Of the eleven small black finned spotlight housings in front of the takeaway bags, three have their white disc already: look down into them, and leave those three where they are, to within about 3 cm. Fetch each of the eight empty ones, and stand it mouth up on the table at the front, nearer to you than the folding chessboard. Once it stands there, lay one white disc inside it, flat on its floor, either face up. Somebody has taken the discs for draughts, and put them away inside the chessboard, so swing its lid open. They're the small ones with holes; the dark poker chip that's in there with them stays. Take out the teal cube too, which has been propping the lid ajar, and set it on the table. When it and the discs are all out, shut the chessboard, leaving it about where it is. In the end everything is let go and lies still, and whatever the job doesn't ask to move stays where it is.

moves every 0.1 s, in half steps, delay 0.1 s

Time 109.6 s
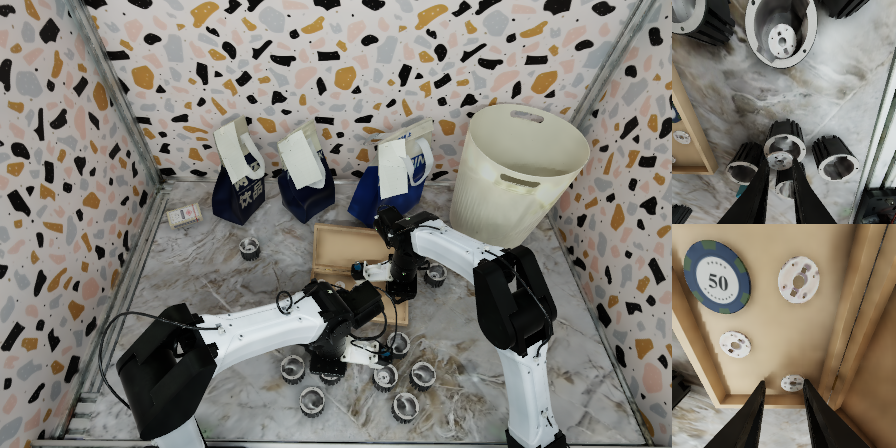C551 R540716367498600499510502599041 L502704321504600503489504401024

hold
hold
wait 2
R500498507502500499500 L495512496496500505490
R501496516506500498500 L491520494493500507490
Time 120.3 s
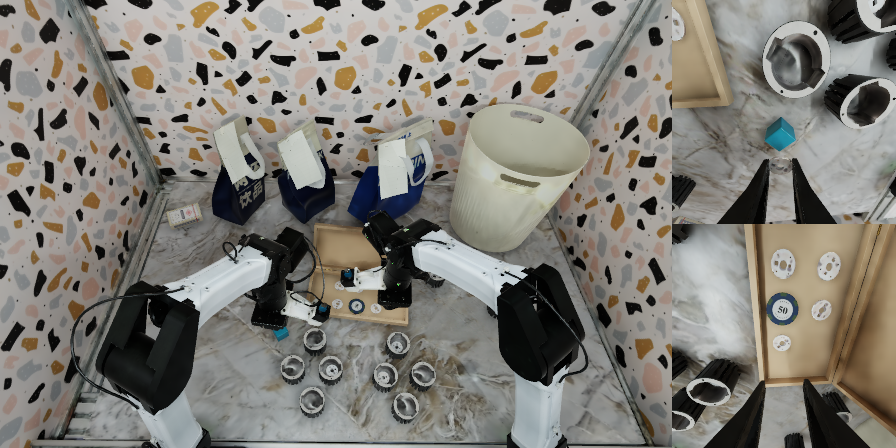C551 R532704359495600508507493599042 L472704341498600498487498401024

R474554515497504492500 L548476425509494489490
R490558499496504491500 L547476423507490488490
R496554493496504491500 L546476421507490488490
R498532494500502493500 L547476423507488488490
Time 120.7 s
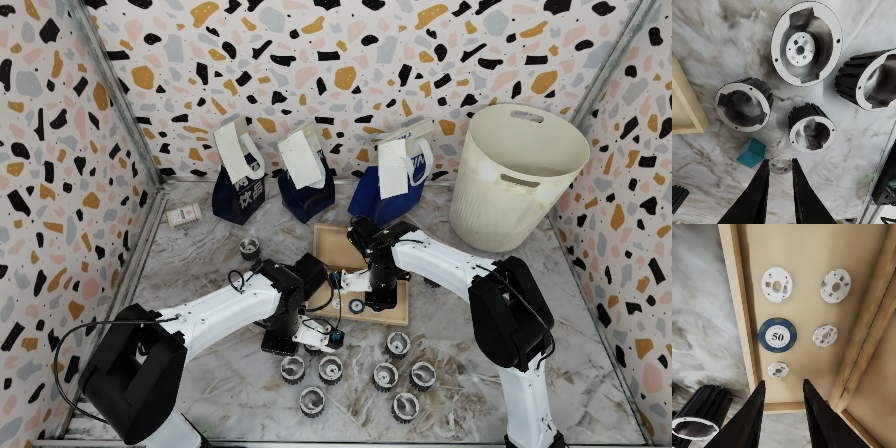C551 R527712360498600505508496600042 L480703326499600500484500401024

R503520493 L544478422506488487490
R508514494501502494500 L532478447504488488490
R513514494498502494500 L528478452504488488490
R513514494498502494500 L526480456504488488490
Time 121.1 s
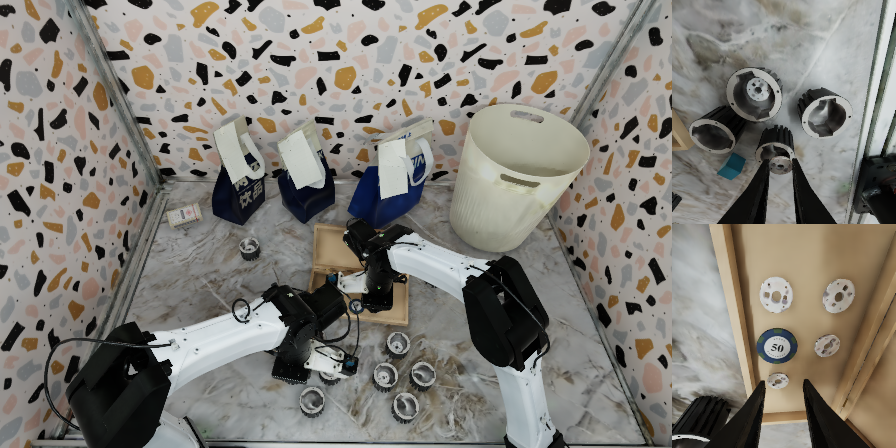C551 R526713360498600506508494600042 L486703317500600501484501401024

R511512495498502494500 L527480451503490491490
R510512493498502494500 L522478461503492491490
R507508496 L517484472503490491490
R505506497 L512488478503490491490
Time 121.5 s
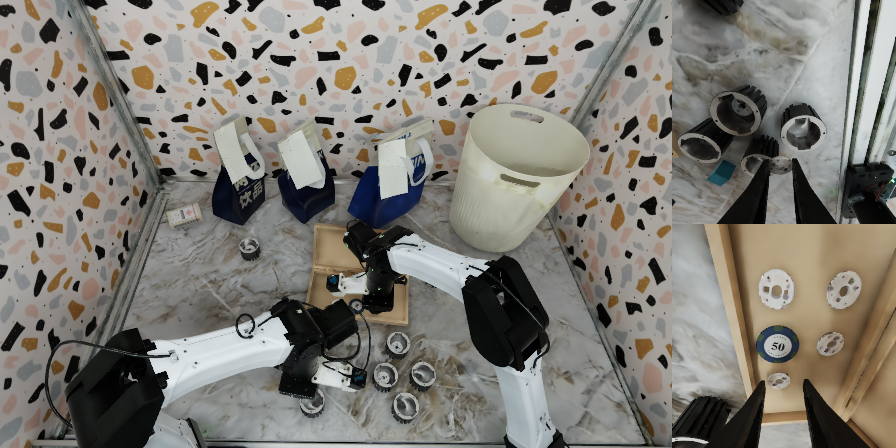C551 R527714360500600506509494599042 L490703310501600501485501401024

R502504496 L512492478503492491490
R501502497 L513490479505494489490
L513488484504494488490
L513488484504494488490
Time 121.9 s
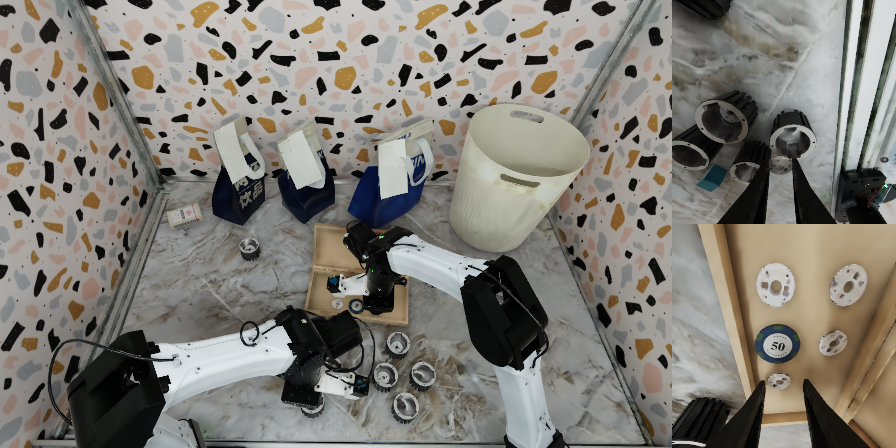C551 R527715360500600506509494599042 L490705308500600501486501401024

L513488484504494488490
L513488484504494488490
L511484491505496489490
L508480494505496489490
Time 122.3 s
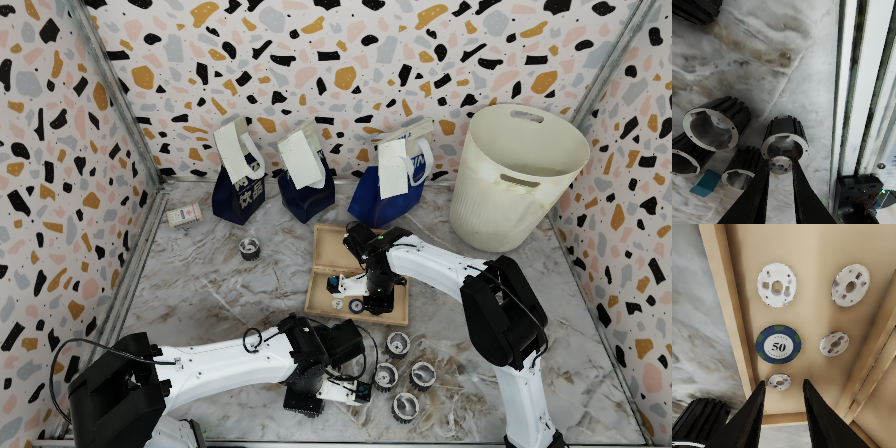C551 R527715360500600505509495599042 L491706305501600501487501401024

L508480497503496491490
L506480498503496491490
L506480498503496491490
L505482497503496491490
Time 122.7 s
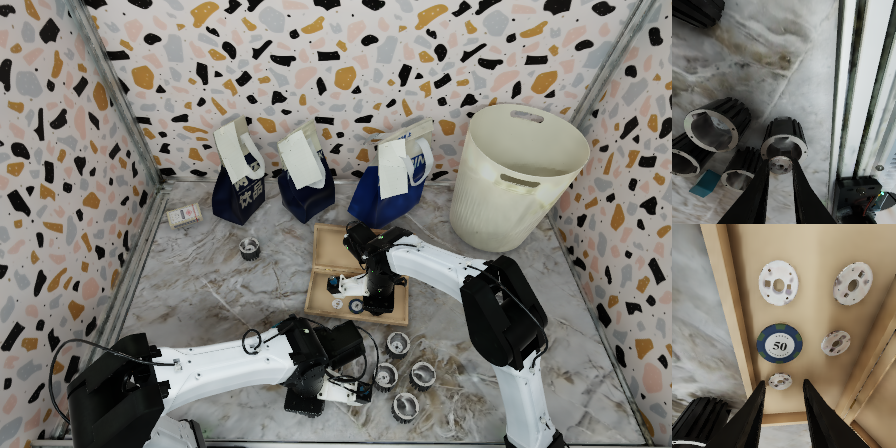C551 R527715359501600505509495599042 L492706305502600502488502401024

L502488496501498494490
hold
L499502498
hold
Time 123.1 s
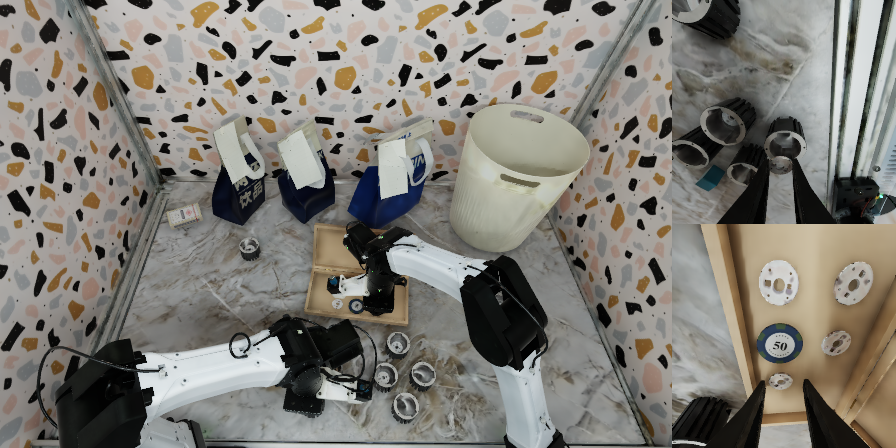C551 R527715359501600505509495599042 L493703305506600504489504401024

hold
hold
hold
hold
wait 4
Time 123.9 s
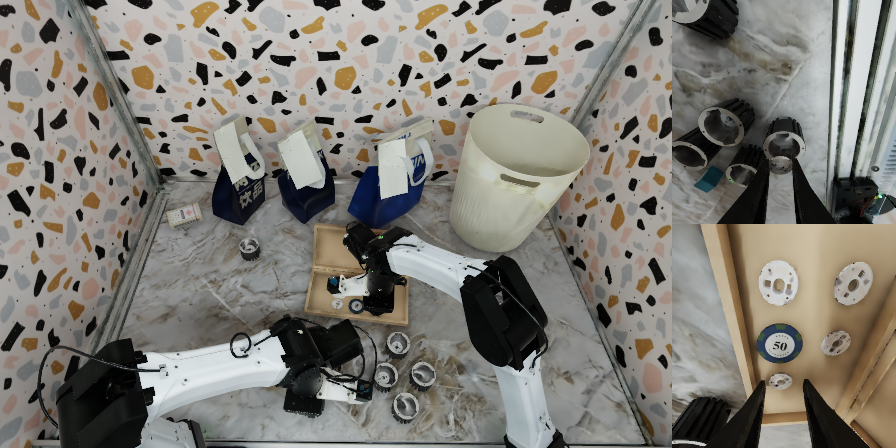C551 R527715359501600505509495599042 L493704305506600503489504401024

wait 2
R503502493497500499500 L502510496497500502490
R507504488493498497500 L505520497495500503490
R507504488 L505524497493500504490
R505504489 L506522498495500503490
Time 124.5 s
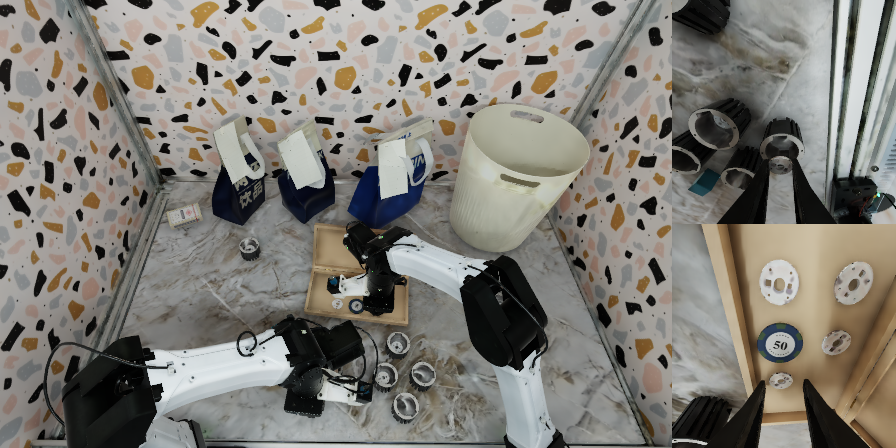C551 R528715359501600504509496599042 L492706304503600501489501401024

R503510493 L506512501
R501516494496500498500 L506506501
R503524493 L506502501
R504528492493500497500 L506502501
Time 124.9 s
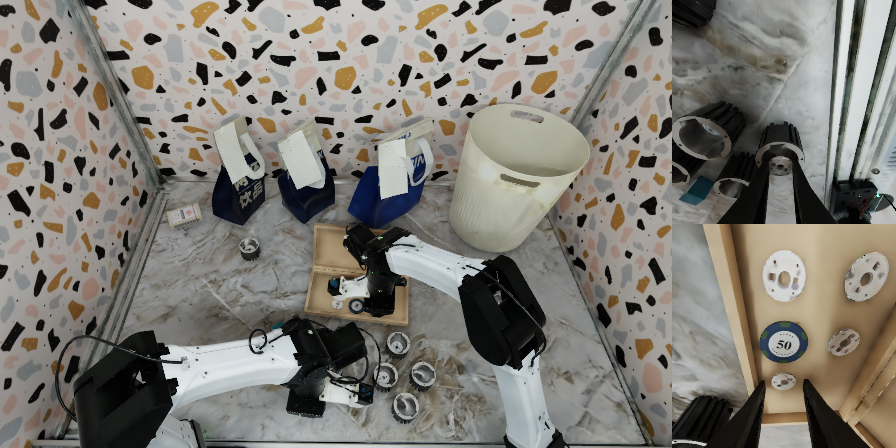C551 R528716358502600503509497600042 L492708304501600499489499401024

R503522493 L504502502
R503522493
R503522493
R503522493
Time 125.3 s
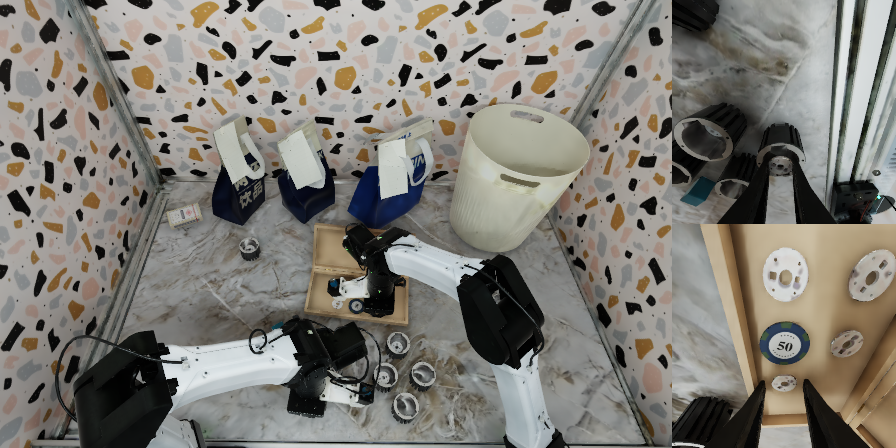C551 R528716358503600502509497600042 L493708304502600499489499401024

R503522493
R503522493
R503522493496500498473 L500500500500500500514
R503522493496500498473 L500500500500500500511
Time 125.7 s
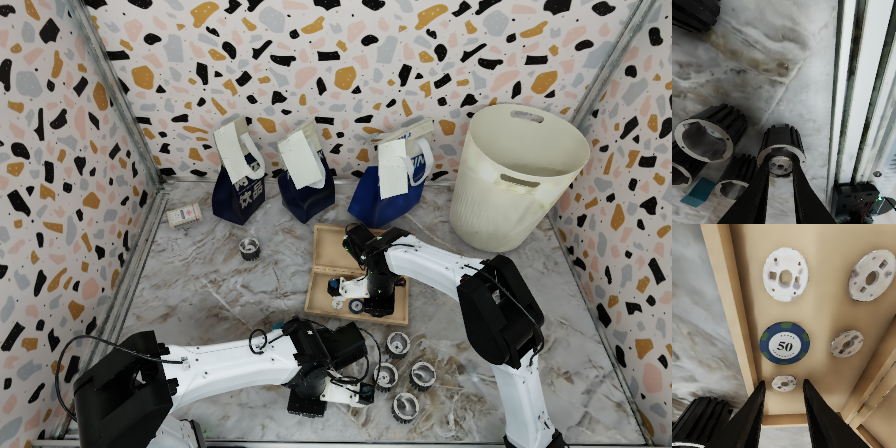C551 R528716358503600501509499600036 L493708304503600499489500401025

R503522498499500498485 L499500498500500500508
R506522501501500497492
R506520501501500497492
R506520501501500497492
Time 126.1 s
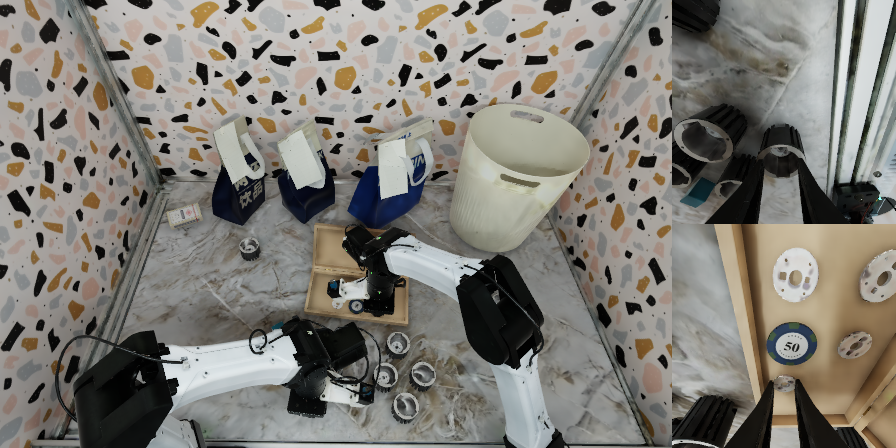C551 R528716357503600500509500600023 L493708304502600499489499401035

R507476503 L492474520
R506432506500502500490 L486450540503500501500
R517408501 L480452564
R531390492502502503490 L477462578506502498500
R537410480 L477482559504504502500
R554424469502502503490 L475492560503508505500
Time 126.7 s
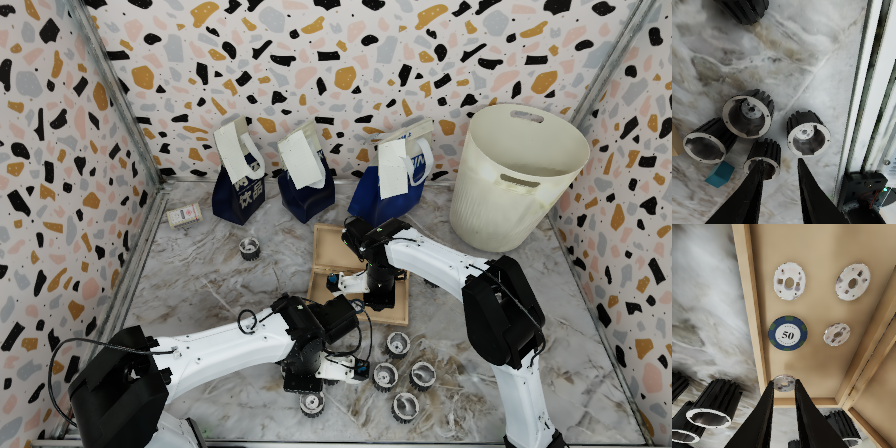C551 R528709357503600500509500600023 L490703314504600500493501400035

R567446460503502505490 L479494569505508504500
R580464447 L476492586507508503500
R576470452507502507490 L472490595508508502500
R560470453509500511490 L475490596508510502500
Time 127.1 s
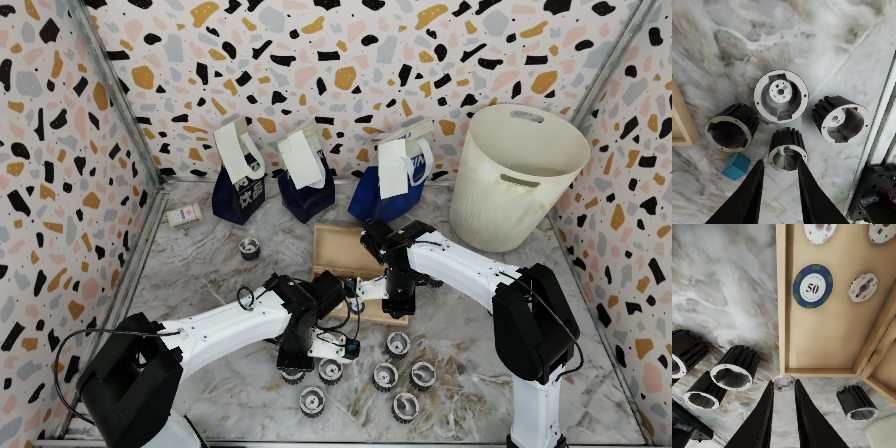C551 R539705349505600497510503599023 L486703324503600500494500400035

R550470450512500511490 L474492594508510502500
R531472441512500514490 L479492595508510502500
R521474433511500512490 L483492598508510502500
R500478428511500512490 L502494597508510502500
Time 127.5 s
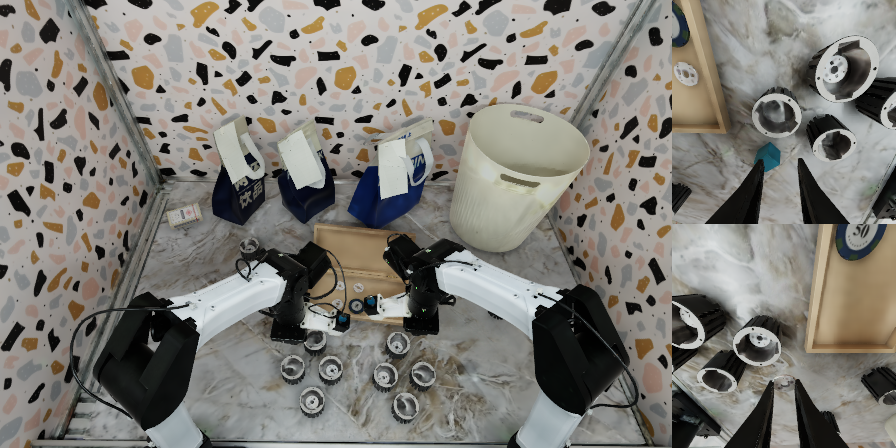C551 R548704339503600498510502599023 L482704338503600501493501400035

R484480422509500511490 L516494595509508503500
R473482420508502512490 L538496583508508504508
R472482422508506512490 L550496572505506504508
R475482426506508513490 L562498557505506504505
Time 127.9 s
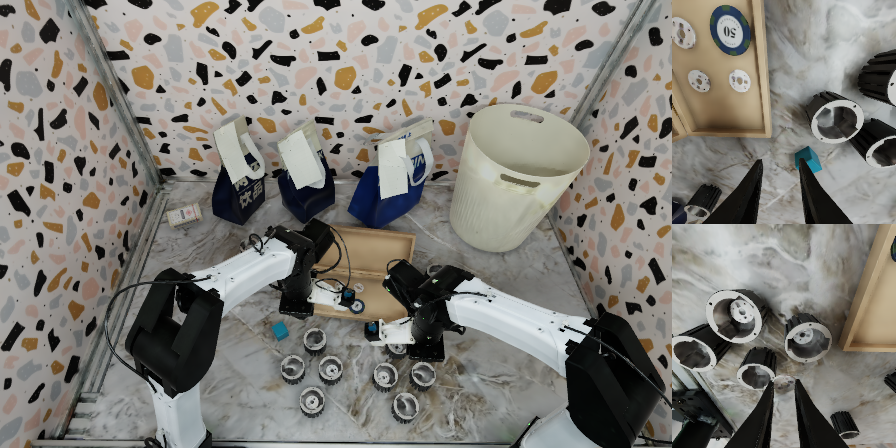C551 R546703326501600500507500600023 L486704352504600504491505400039

R475482426505510511490 L570498547503504505500
R481484450505510511490 L552498523502504506500
R483486449504510509490 L550502524
R484488448504510509490 L543508524502498506500
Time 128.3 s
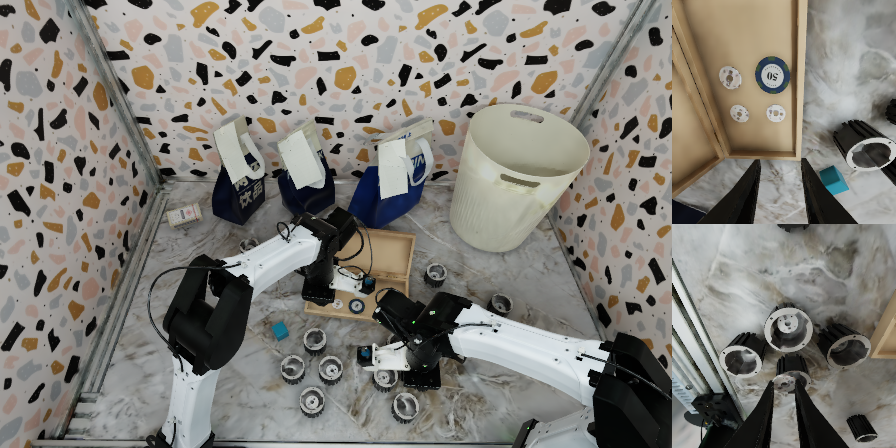C551 R542702314499600501506499600023 L497705360504600506488506401042

R486486454506508508490 L538508525503496505500
R486494461507508510490 L530522516
R490502471504510509490 L521526510
R491508472504510509490 L517528515
